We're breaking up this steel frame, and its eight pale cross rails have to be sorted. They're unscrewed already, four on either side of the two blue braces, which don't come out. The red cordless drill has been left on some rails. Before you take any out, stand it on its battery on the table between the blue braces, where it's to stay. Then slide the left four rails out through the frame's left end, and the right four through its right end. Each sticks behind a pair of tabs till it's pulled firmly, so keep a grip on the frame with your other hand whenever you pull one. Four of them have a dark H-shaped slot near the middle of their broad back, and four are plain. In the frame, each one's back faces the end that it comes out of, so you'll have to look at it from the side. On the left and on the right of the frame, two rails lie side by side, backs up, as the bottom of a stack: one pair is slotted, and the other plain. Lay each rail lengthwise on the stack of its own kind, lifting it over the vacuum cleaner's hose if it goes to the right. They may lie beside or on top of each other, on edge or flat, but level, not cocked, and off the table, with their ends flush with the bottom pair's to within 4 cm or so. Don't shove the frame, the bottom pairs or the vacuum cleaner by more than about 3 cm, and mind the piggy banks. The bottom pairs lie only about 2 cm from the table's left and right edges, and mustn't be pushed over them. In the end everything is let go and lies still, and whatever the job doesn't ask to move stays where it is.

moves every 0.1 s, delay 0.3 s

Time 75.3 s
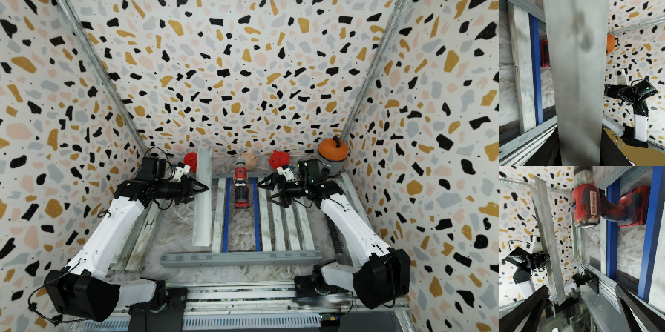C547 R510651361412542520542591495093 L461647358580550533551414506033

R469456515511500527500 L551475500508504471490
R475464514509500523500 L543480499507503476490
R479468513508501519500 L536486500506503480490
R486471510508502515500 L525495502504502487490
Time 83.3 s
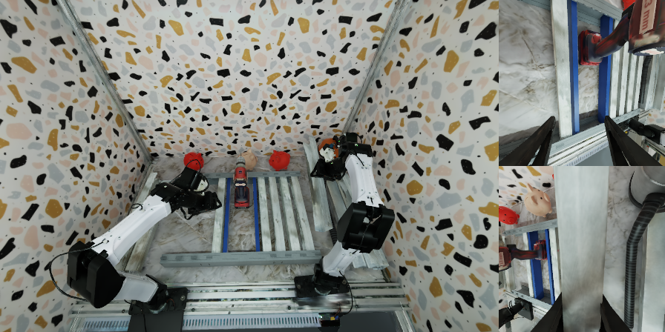C547 R570663388468588535594534498034 L463677358539587531591459502067

R535535441492488490490 L493558515501497522500
R534530447493490490490 L489546507498497517500
R539532454492495489490 L487537500496497514500
R526540472494494494490 L485527496496497512500
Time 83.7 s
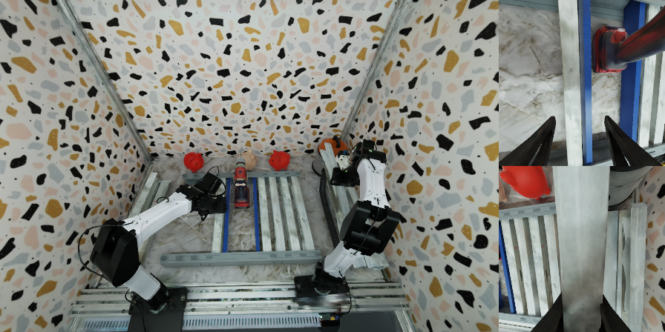C547 R592670382490594533599511499034 L465692365519592534598480500067

R510545484496491499490 L484522493496498510500
R492550492498489505490 L484520491495498510500
R481551498500488509490 L483520490494498510500
R472554500500488513490 L482520490494498510500
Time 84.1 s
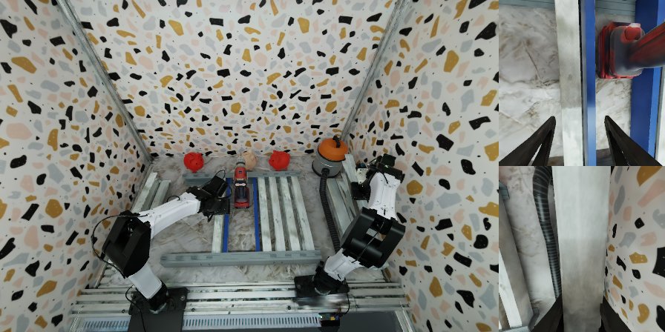C547 R614677370515595528599487491034 L467698367514592536599485500067

R467557499499489515490 L483520490494498510500
R464554497498489516490 L484518490494498509500
R462553495496488518490 L487513491495498507500
R459548493495488519490 L492506494497499504500
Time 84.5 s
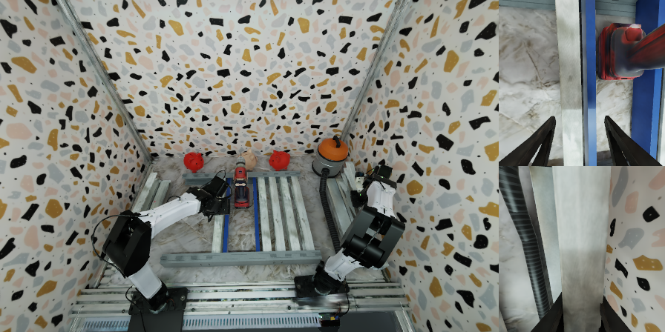C547 R618689369521593528598480491034 L466699368512593536599487501067

R454552485491488522490 L496502497
R452552481489488523490 L498500499
R450552479487488524490 L500500500
R449552477486488524490
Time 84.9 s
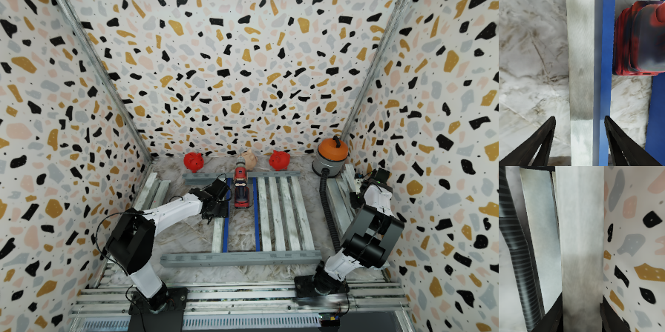C547 R621692372526591534597476490034 L463703365505595532600494502067

R449552476486488525490
R449552476486488525490
R449552476486488525490
R449552476486488525490
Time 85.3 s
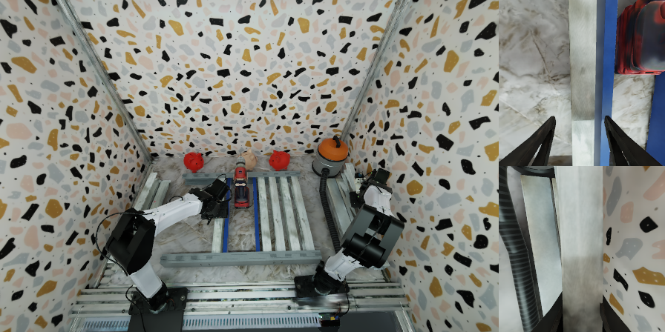C547 R621692373526590536596476490034 L462703365505595531600494503067

R449552476486488525490
R449534476487488525490
R449515476488488525490
R449505476488488524490
R450495479490488523490
R453493483493488521490
R455491486495488520490
R456494488497488519490
R457496489497488519490
